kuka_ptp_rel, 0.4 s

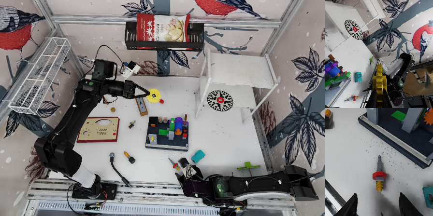R joints 91 45 13 -22 37 39, 96 -104 60, 57 49 -66, 64 -77 -1, 57. L joints -13 93 95 -45 72 -16, 325 62 364, 1 -97 -23, -53 -20 83, 8. Camera -108 -19 932, 54 2 -84, 4 -100 0

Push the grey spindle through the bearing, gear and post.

R: PTP_REL {A1 -0.22, A2 -0.16, A3 -0.24, A4 0.14, A5 0.02, A6 -0.12}
R: GRIP(57.7)
L: GRIP(0.0)
